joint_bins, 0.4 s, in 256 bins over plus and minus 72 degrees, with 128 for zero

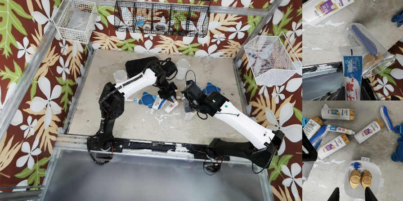R joints 49 68 67 -65 21 28, 215 -146 204, 51 5 -86, 26 -96 10, 33. L joints -44 113 103 -63 35 -73, 246 -68 169, -24 -57 -79, 46 -78 42, 18. Camera -178 43 944, 47 2 -88, 7 -100 2

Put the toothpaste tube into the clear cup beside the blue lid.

169 106 101 168 160 99 109 128 128 129 127 127 129 41
